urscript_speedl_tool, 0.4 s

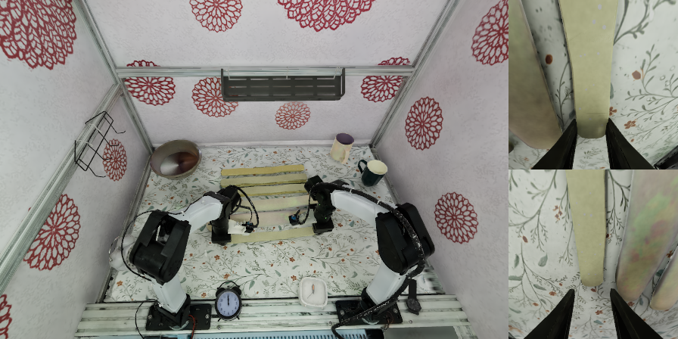R 243 851 411, 0 100 0, -10 0 99, 50. L -119 869 368, -3 100 -5, 9 -5 -99, 35. Camera 892, 0 77 63, 100 0 0

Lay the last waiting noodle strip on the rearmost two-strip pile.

speedl(in_tool([0.001, -0.006, 0.037, 0.01, -0.01, 0.01]), a=5) # right
rq_move(118) # right
speedl(in_tool([0.025, -0.017, -0.037, 0.05, 0.03, -0.02]), a=5) # left
rq_move(190) # left
